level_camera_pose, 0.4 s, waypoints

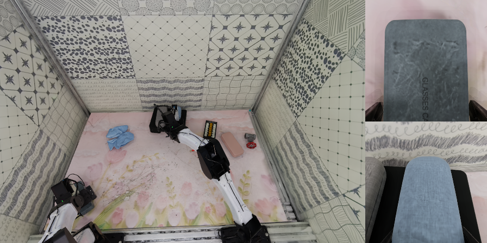R -37 820 684, 4 52 85, 100 -2 -4, 61. L -476 879 237, -31 88 37, 77 0 64, 90. Camera 898, 1 77 63, 100 -1 0
R491705421504552585600498496061 L381720309469588537577500564090

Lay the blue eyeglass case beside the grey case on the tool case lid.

R491704421504551586600499496020 L381720309469588537577501564091
